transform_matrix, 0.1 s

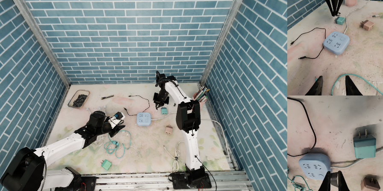R 440 -159 89, 0 22 -98, -22 -95 -21, 13. L 287 72 126, 50 -67 -54, -84 -52 -14, 38. Camera -133 -47 881, 65 -2 -76, -3 -100 0
right matrix: 0.976 -0.219 0.002 0.440 -0.214 -0.952 0.218 -0.159 -0.046 -0.213 -0.976 0.089; gripper: 0.013
left matrix: 0.190 -0.842 0.505 0.287 -0.528 -0.521 -0.671 0.072 0.828 -0.139 -0.543 0.126; gripper: 0.038

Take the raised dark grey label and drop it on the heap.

right matrix: 0.737 -0.667 -0.110 0.364 -0.581 -0.708 0.402 -0.111 -0.346 -0.232 -0.909 0.112; gripper: 0.000
left matrix: 0.133 -0.810 0.571 0.265 -0.484 -0.556 -0.676 0.022 0.865 -0.187 -0.466 0.139
